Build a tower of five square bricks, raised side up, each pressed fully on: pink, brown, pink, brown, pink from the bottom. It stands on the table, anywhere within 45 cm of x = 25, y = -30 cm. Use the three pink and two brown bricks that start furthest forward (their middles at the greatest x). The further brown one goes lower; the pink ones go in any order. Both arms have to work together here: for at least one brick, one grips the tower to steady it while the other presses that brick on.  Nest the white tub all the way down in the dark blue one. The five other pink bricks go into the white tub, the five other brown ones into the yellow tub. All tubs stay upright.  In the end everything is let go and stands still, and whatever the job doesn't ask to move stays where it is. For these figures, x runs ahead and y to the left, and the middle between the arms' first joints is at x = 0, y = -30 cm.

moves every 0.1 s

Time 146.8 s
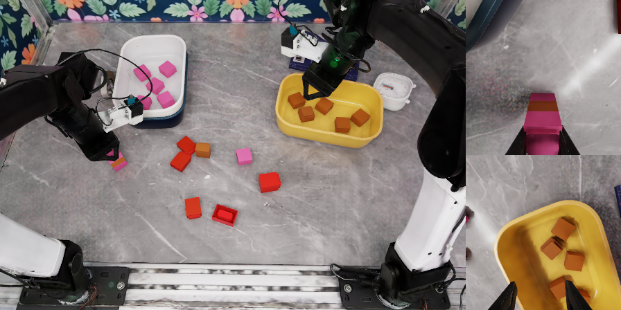C561 R533646371476596513556503583049 L426664345510599506562499422031

R416513475509482512500 L494525470485500504500
R417515475508483512500 L494525470485500504500
R417516474507483512500 L495525470485500503500
R416514474507483512500 L495524470485500503500
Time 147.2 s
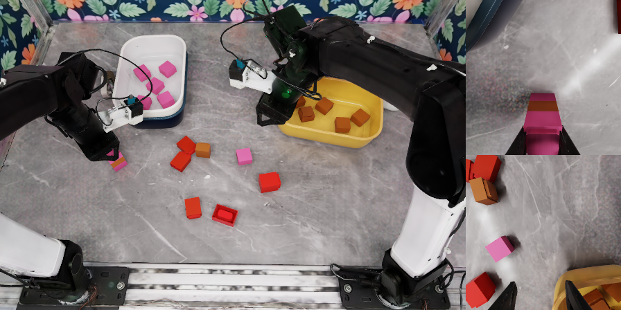C561 R507652360466593511536502593049 L426664345510599506562499422031

R419516474506483512500 L495525469485500503500
R423522473504484510500 L495525470485500503500
R442525477501488507500 L494525470485500504500
R459523482499491504500 L494525470485500504500
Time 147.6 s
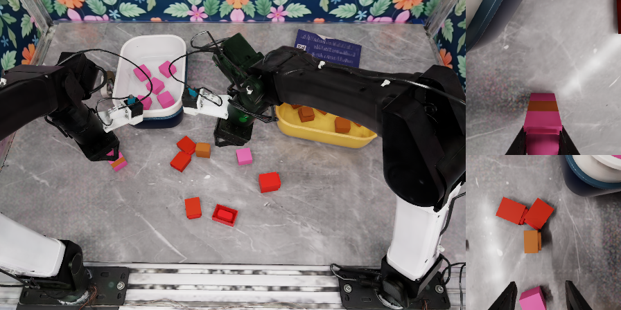C561 R485657351457590507517500599049 L426664345510599506562499422031

R478514492499496503500 L494525470485500504500
R488508499 L495525470485500503500
R493505502 L495525469485500503500
R495504502 L495525470485500503500
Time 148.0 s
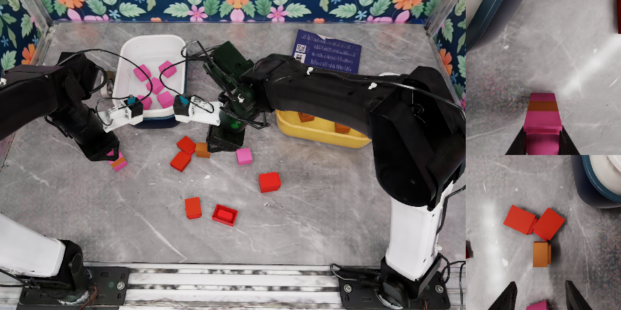C561 R482659349456589506514500599049 L426664345510599506562499422031

R496505501 L495525470485500503500
R497505501 L495525470485500503500
R497505501 L495525470485500503500
R498504500 L494525469485500504500
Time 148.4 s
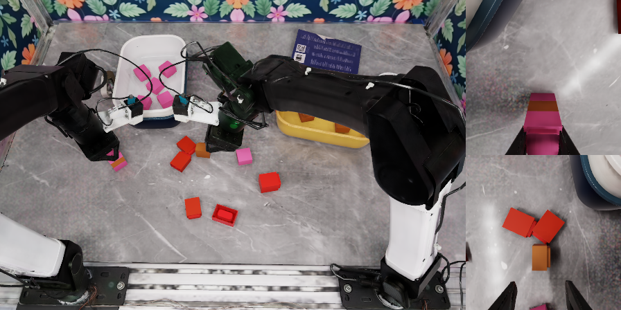C561 R481660350455589506515501599049 L426664345510599506562499422031

R499502500 L494525470485500504500
L494525470485500504500
L495525470485500503500
L495525470485500503500
L498508488495500501490
L501491507504500499490
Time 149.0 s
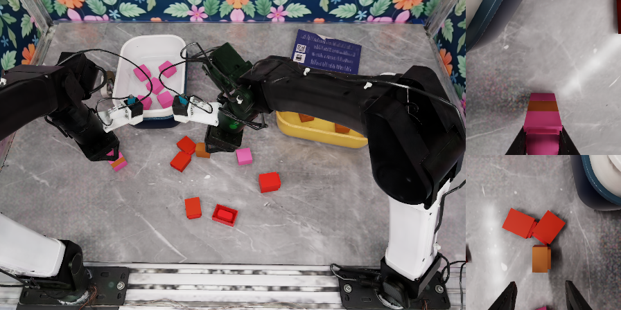C561 R481660350454589506515501599049 L426664345510599506562499422031

L500495504
L500496502
L500497502501500500519
L500497501501500501520
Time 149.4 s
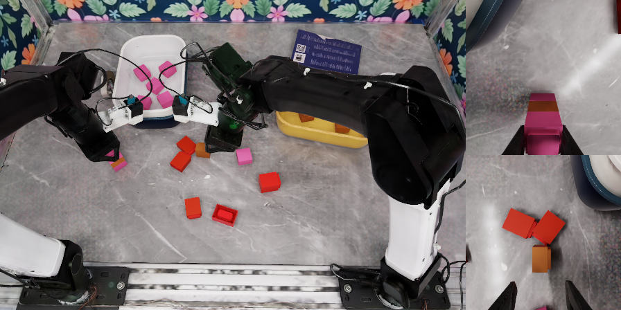C561 R481660350454589506515501599049 L426664345510599506563499422042

L500497502501500500514
L500497502
L500497502
L500497502
R496505502 L500490497499500501500
R492509503501500501500 L499484492497500501500
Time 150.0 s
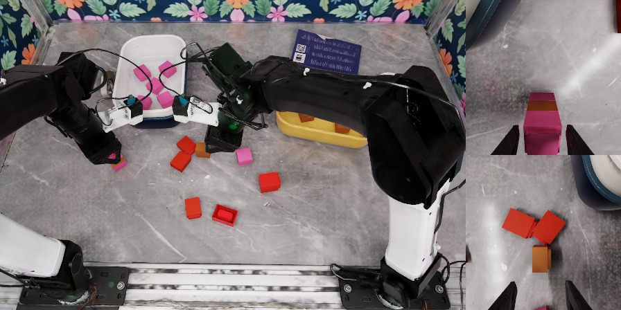C561 R480661350455589505515502599049 L426663344510599505563498422049

R486520505 L499465491496500501500
R481527505 L499449491496500501500
R482527502 L499436494498500501500
R485523500501500500500 L499434493499500500500
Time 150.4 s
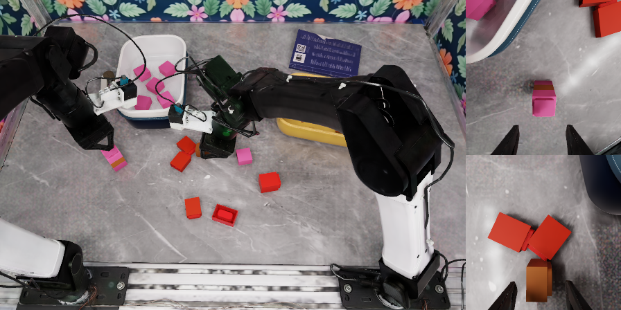C561 R477669350455589504515503599049 L426648346510599506563499422049

R491512500 L499448494499500500500
R496505501 L499462496500500500500
R498501502 L499480494
L499491494
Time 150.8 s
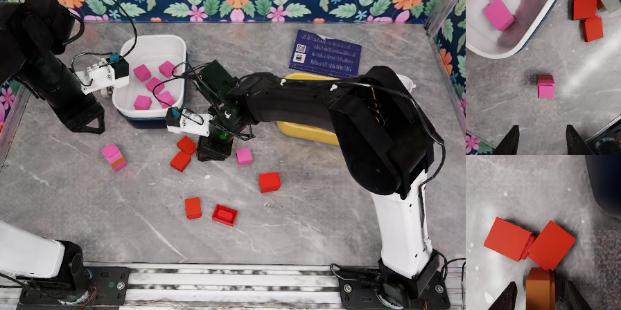C561 R475671350454589504515503599049 L426636346510599508563500422049

L499496495
L499496497
L499496499
L499496500
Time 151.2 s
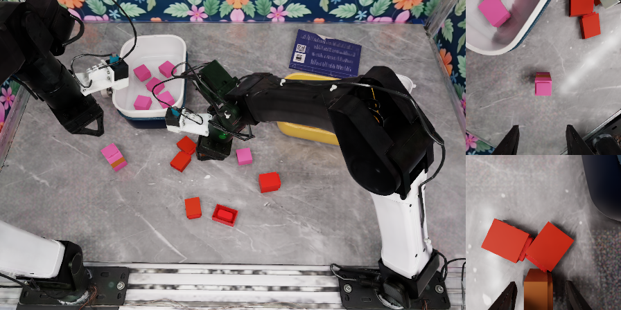C561 R475671351454589506515501599049 L426636345510599506563499422049

R501501499500500499471 L499497500
R501502499500500499471 L500498500
R501501499500500500485
R501501499
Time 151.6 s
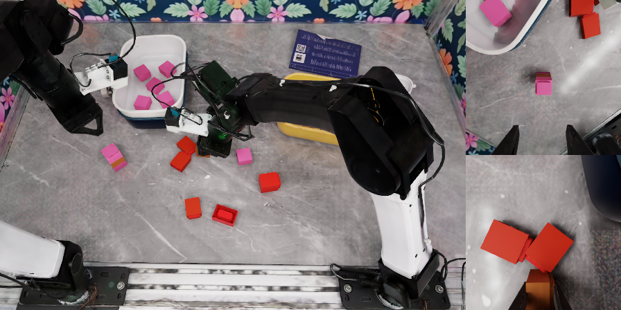C561 R475671351454589506515501599023 L426636345510599506563499422049

R501501498
R502501498
R502501498499500499477
R502501498499500499477
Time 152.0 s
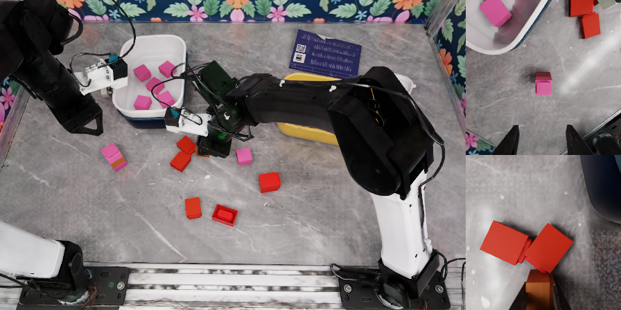C561 R474671351454588507515501599022 L426636345510599507563499422049

R502501498499500499478
R502501498499499499478
R502501498499499499478
R504501496
R505500495
R507499493
R508499492
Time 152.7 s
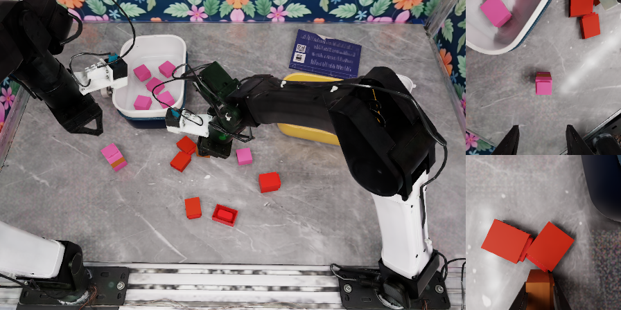C561 R475671350454588507515500599022 L426635345510599507563499422049

R508495492498500498490
R507491493498500497490
R505482495
R503473498
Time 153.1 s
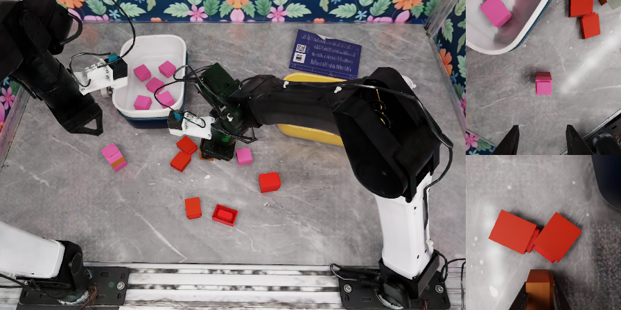C561 R477671348457590504515503599022 L426635345510599507563499422049

R500465494501501502490
R496458492504501505490
R496470481506501507490
R499489471506500507490
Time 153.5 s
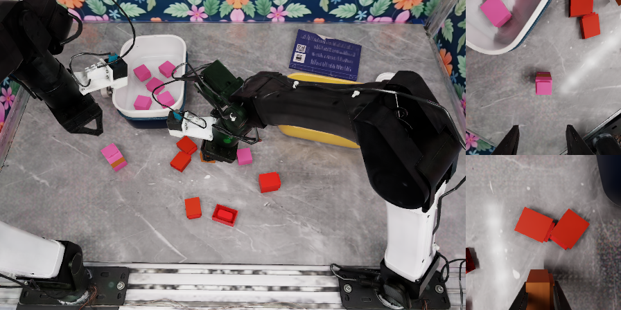C561 R479666342457590504515503599022 L426635345510599507563499422049

R502509474504500505490
R498514487503500504490
R492504503504501505490
R491499507504501505490
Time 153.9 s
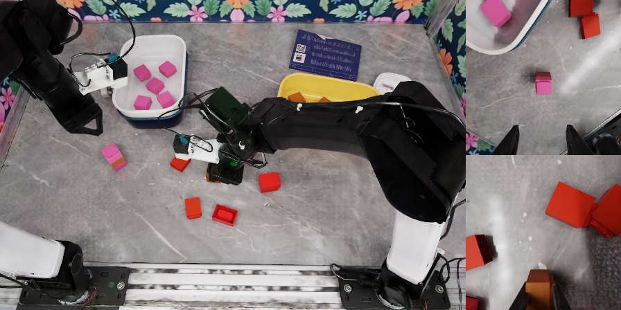C561 R481671334457590503514503599022 L426635345510599507563499422049

R494499505503501504490
R495499505503501503490
R496499504
R498499503
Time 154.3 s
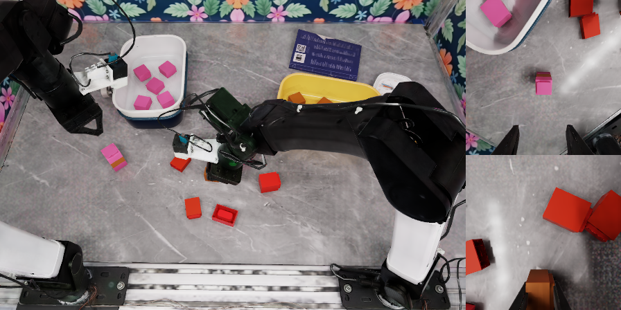C561 R480671335455589504514502599022 L426635345510599507563499422049

R498498503
R498498503
R499499502
R499499502
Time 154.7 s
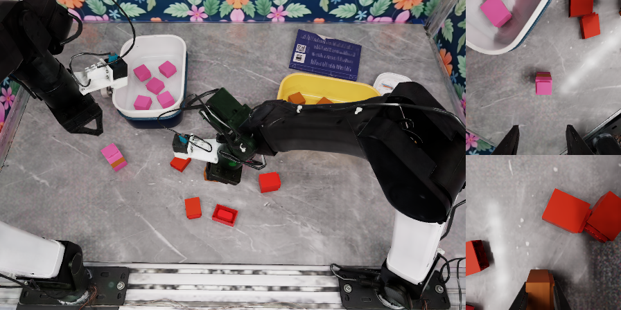C561 R480671335455589505514502599022 L426635345510599507563499422049

R499499502
R499499501
R499499501
R500499501
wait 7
R499500501
R499501501
R499502501500500500528
R500501501500500500528
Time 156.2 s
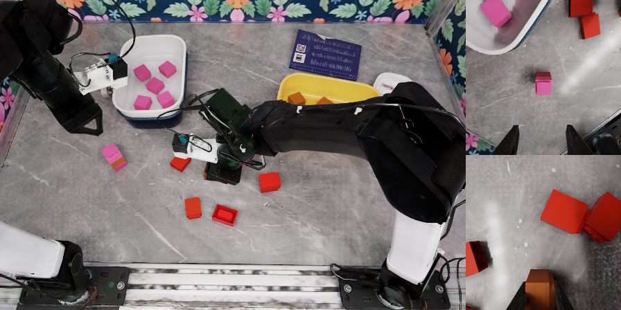C561 R480671335455589506515501599037 L426635345510599507563499422049

R501496500499502499523
R503489500498504498500
R502479502498514499500
R499468505500523501500
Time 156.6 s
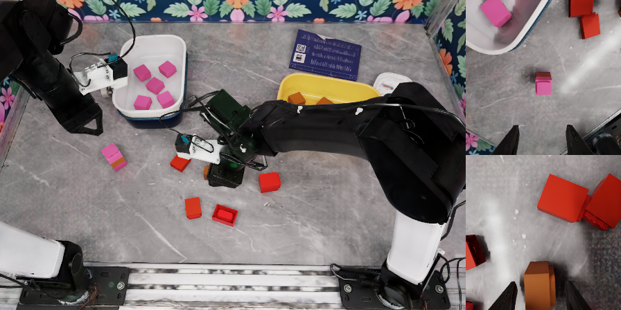C561 R483672335459591507522502597049 L426635345510599507563499422049

R495464506502537504500
R493467504503547505500
R497478501503554504500
R503489499502558502500
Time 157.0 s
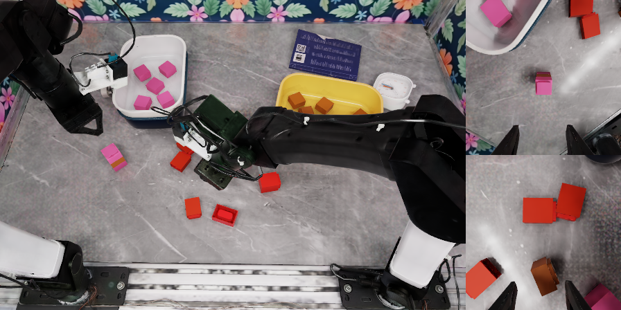C561 R480664333465590525558500581049 L426635345510599507563499422049

R508493498501560501500
R511493497501561500500
R508491498502560501500
R506492498503560500500
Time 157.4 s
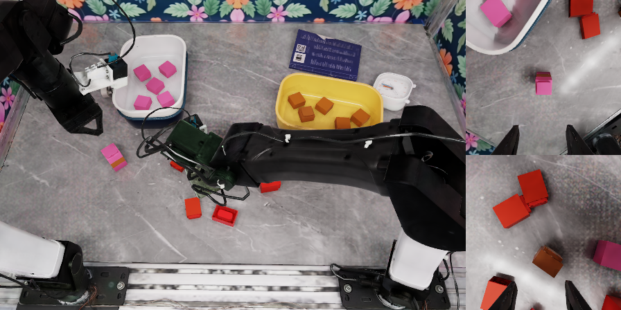C561 R480662330483590540592500539049 L426635345510599507563499422049

R507495497503555499500
R507496497503551498500
R504496498503538499500
R500497500503526499500
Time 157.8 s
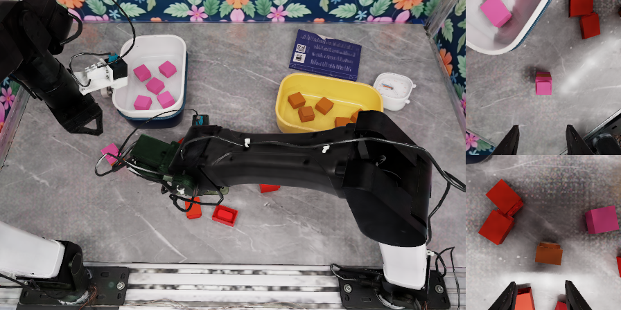C561 R478661328501590544600501496049 L426635345510599507563499422049

R503498501502515498500
R503498502502508498500
R504498502502504497500
R502498502502503497500
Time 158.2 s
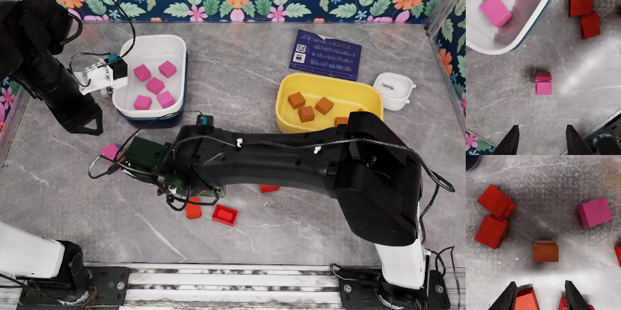C561 R479661328505590544599501487049 L426635345510599507563499422049

R501498503502502498500
R500498503502501498500
R500499502
hold
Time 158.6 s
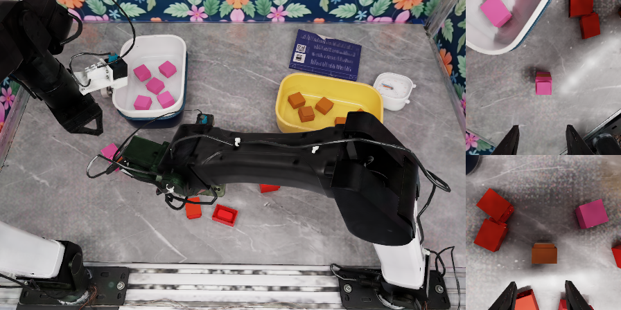C561 R479660329507589545599500486049 L426635345510599507563499422049

hold
hold
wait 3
R497505504500499501500
R495510507501499503500
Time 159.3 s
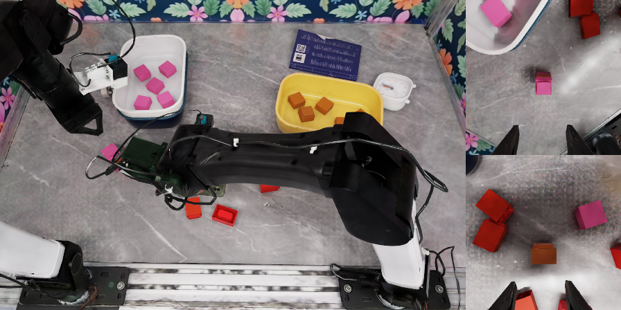C561 R479661329508589545599499486049 L426635345510599507563499422049

R497522513
R501532518
R507535517500500499500
R508531515499500498500
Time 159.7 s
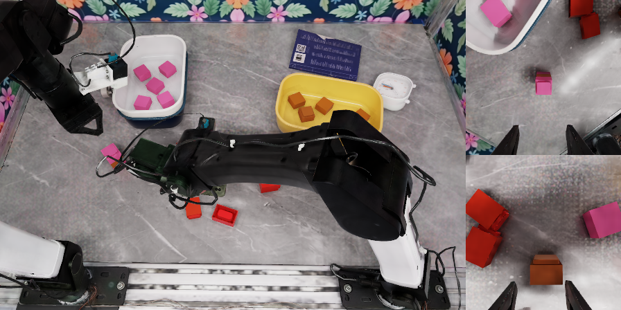C561 R479668333507589546599500485049 L426635345510599507563499422049

R505518509
R504509505499499499500
R504505502
R504505501
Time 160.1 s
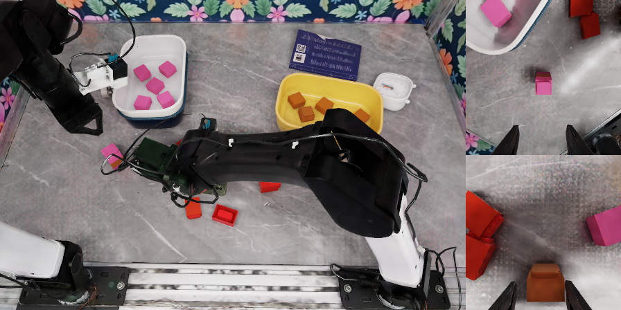C561 R479670334508589546599500485049 L426635345510599507563499422049

R504505501
R504505501
R504505501
R504505500
R502504499499500500460
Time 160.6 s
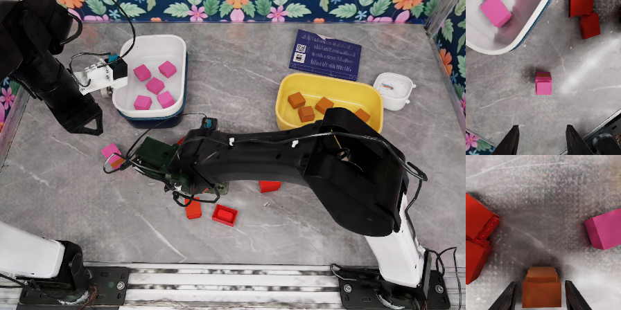C561 R481671334508589546599498485040 L426635345510599507563499422049

R500502499499500500460
R499501499500500500469
R499501499500500500469
R499501499500500500469
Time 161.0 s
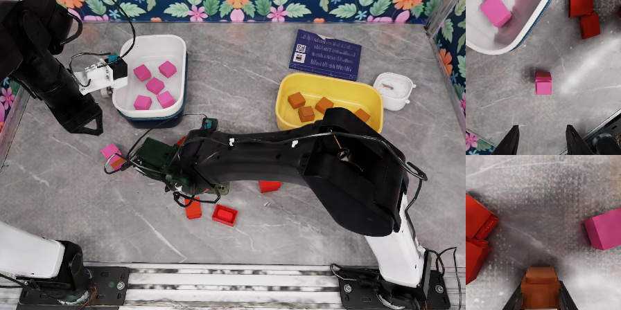C561 R481671334509589546599498485031 L426635345510599507563499422049

R501493499500499499490
R502486499
R496469505505493500490
R490453510509488503490
R482442517520477507490
R476433524529468511490
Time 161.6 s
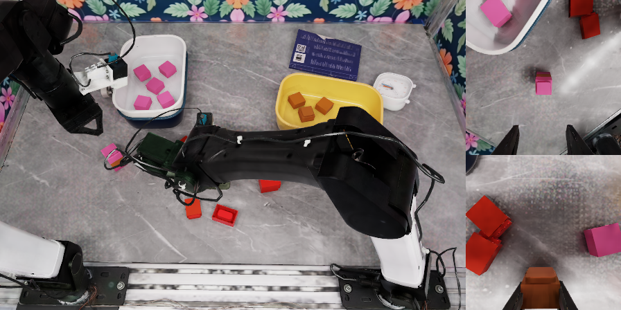C561 R480665336502586551600498499031 L426635345510599507563499422049

R477436524536461512490 L514498500497498493506
R474442523539457512490 L528497499493495486506
R474445521541455512490 L552494505487492475500
R472441521543454514490 L571492510481490466500
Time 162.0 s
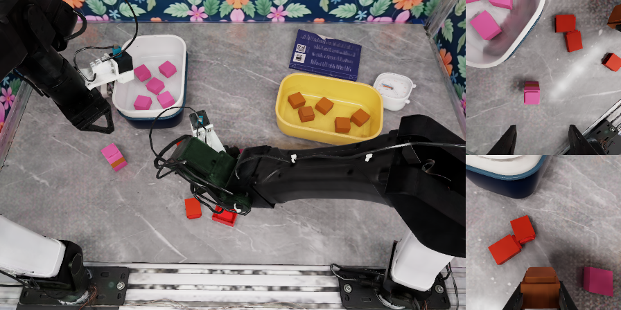C561 R480659339472569567591496541031 L434634346523597502565486425054

R473438520543453515490 L585491515478489460500
R472434516543452517490 L590490516476488458500
R475437513540454516490 L584494513479489463500
R479440510538457516490 L576498512482491468500
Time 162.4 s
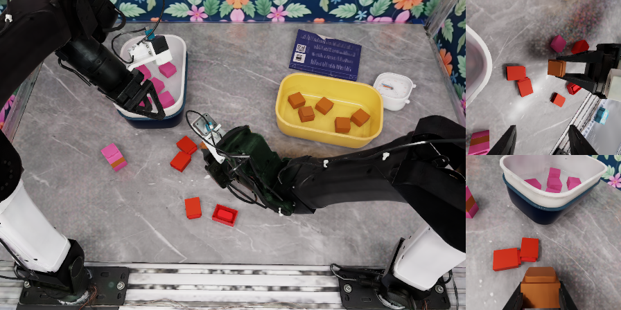C561 R480655345441548565567484572031 L459634350556582486559449437054

R484449509529468514490 L554503506487494479500
R489461507521478511490 L536509501491497487500
R488470501514486509490 L519509499493498494500
R489477497509490507490 L510508499495498497500
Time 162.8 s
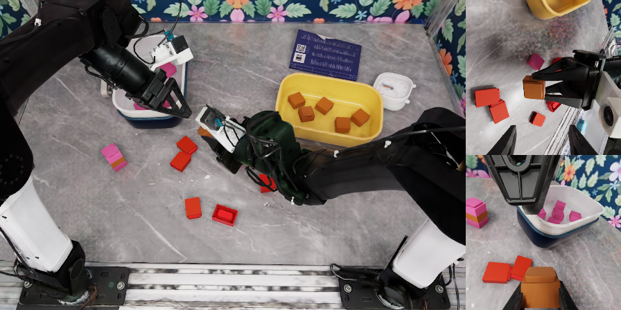C561 R480649349427534560554474580031 L470635351566573482553437443054

R491480496507493506490 L506506501496499498500
R493481497505496506490 L504506500496499498500
R494482497505497506490 L503506499496500499500
R495483498504498506490 L503507499496500499500
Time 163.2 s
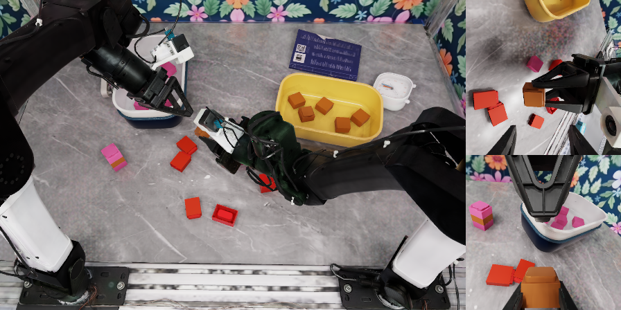C561 R478648349425531558551473581031 L470635351567572482553436444054

R496485499503498505490 L503507499497500499500
R497488500502499504490 L502505499
R498491500502499503490 L501502499
R499493500
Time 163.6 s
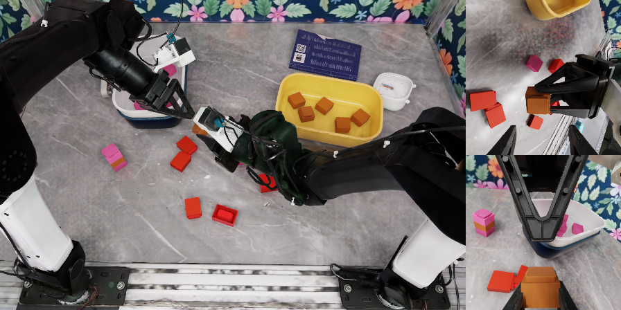C561 R477646349423527557551473582031 L471636351568571481553435446054

R500495500
R500497500
hold
hold
hold
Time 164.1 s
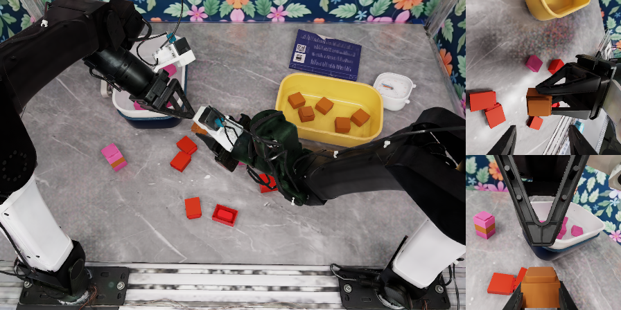C561 R477645349422526557551473582031 L471636351568571481553435446054

hold
hold
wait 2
L501501502
L502502503
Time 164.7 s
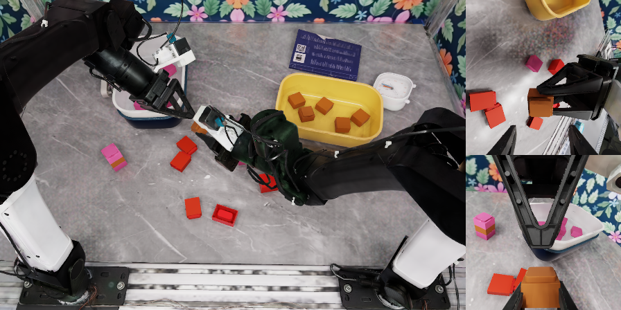C561 R477644349422526557551473581031 L471636351568571480553434446054

L507507505501499500500
L511510506502499499500
L515514503
L517517501
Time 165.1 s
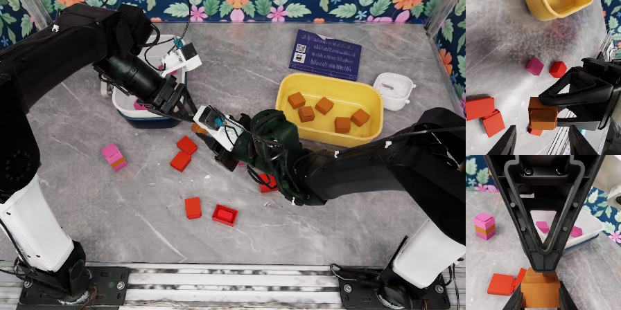C561 R477644349422526557551473581031 L474640351568571480552435445054

L515515499501499500500
L512511499500499500500
L506504502
L502501504
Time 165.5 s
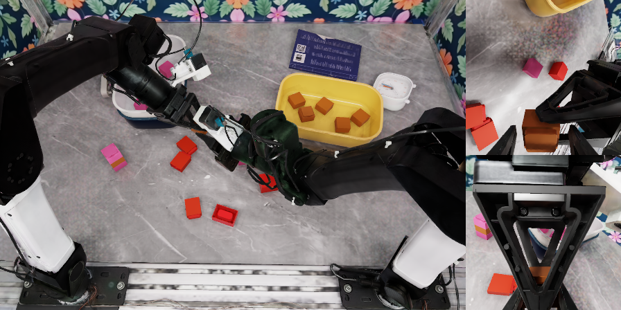C561 R477645349422526557551473582031 L478644349568571479552434446054

L500500503
L500500502
hold
hold
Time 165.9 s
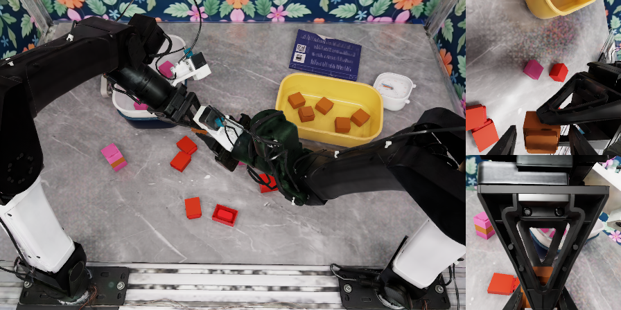C561 R477645349422526557551473582031 L478644349568571480553434446054

hold
hold
hold
L499500500501500500460
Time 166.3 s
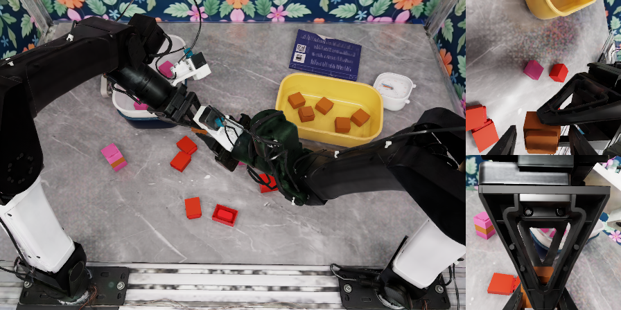C561 R477645349422526557551473582031 L478644349568570480553434446045

L499500500501500500460
L499499500501500500464
L499499500501500500470
L499499500501500500470
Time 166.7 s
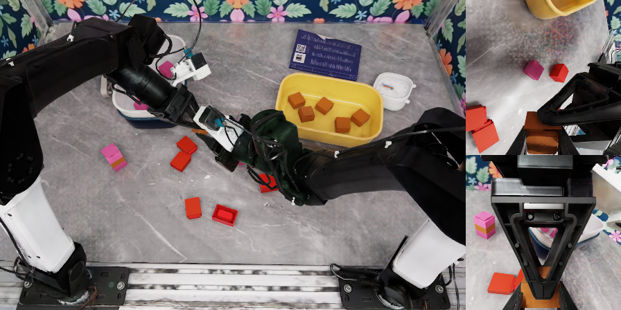C561 R477645349422527557551473582031 L478644349568570480553434446030

L499499500501500501470
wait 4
R500499500500500500521
R500499500500500500521
R500499500500500500519
L501497500
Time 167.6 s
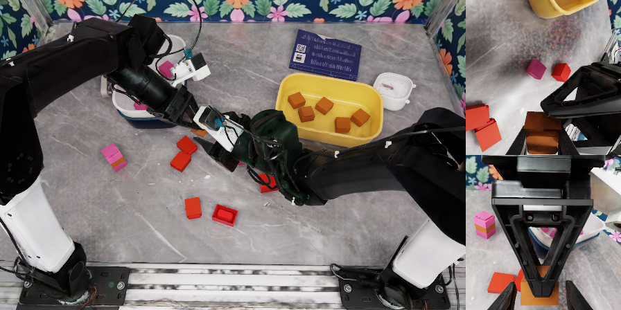C561 R477645349422527557551473582050 L477645350567572481554435446030

L502497500
L502497500
R506504493498499498500 L491496498500502502490
R512508486497497495500 L480495495500504506490
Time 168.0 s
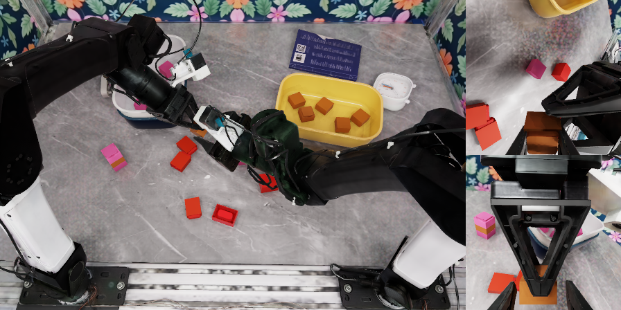C561 R478644348422527557551473582050 L477645349566572480554436446030

R526518476492490487500 L454496495505508517490
R536529469488484479500 L433498497511511526490
R542538472482476470500 L412505496516513536490
R544547474477470463500 L402511492518515543490
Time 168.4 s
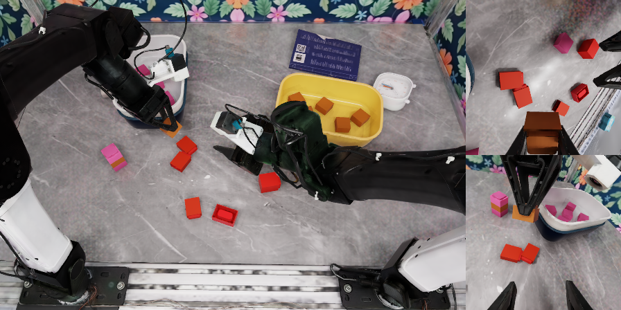C561 R489646344422544546536472589050 L459644349546588486562457435030

R543550479473466458500 L403517488517515545490
R542546479471463457500 L405522485515514545490
R539546481471465459500 L423523488510511535490
R539547480470467461500 L440521495508508526490
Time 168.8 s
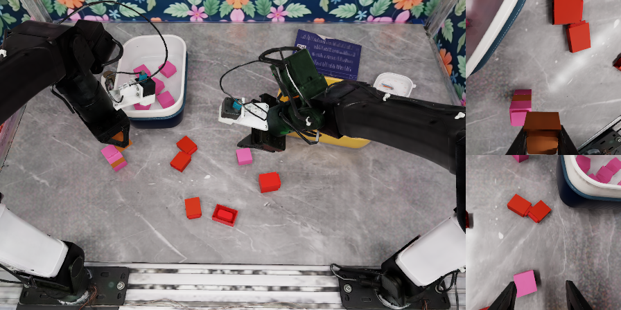C561 R498653349437576516502481598050 L434649343509600497564492423030

R530538483476475470500 L463516501504505515490
R519526489482482480500 L479513501501502507490
R514517486487489488500 L489508502500501503490
R510512487490494493500 L493505501
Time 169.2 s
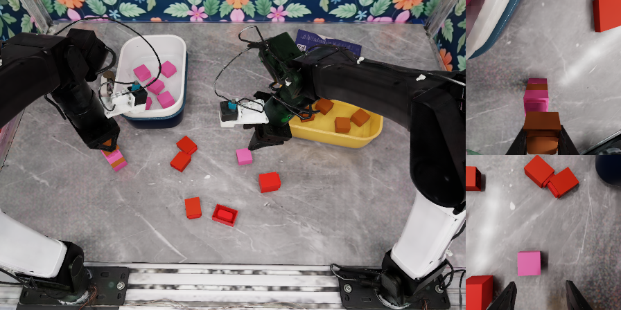C561 R502658350451587497484495599050 L428652344501600500562499422030

R509511487492497495500 L494504501
R507510490493498496500 L495504500
R505509492494499497500 L495504500
R505509492494499497500 L495504500
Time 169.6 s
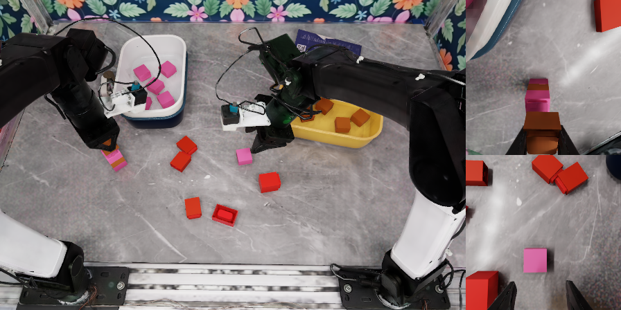C561 R503659348453588494482497598050 L428652344501600500562500421030

R503508494495500497500 L496503499
R502505496496500498500 L497503499
R500501498 L499503499
L499503499
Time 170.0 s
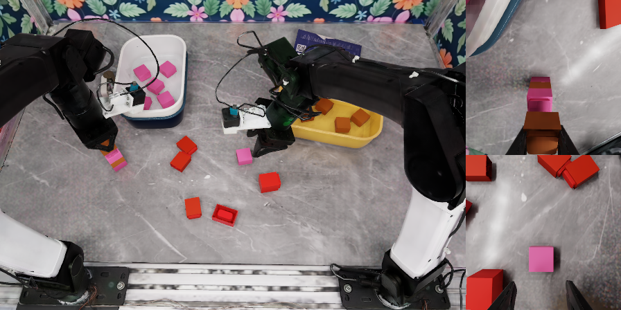C561 R504661347455589490482501598050 L427652344500600500562500422030

L500502500
L500502500
hold
hold
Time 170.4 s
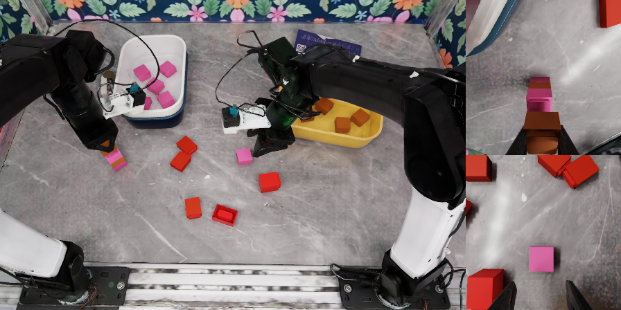C561 R504661347455589490482502598050 L427653344500600500562500421030

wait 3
L499502502
L499503503
L499506503
L499507503
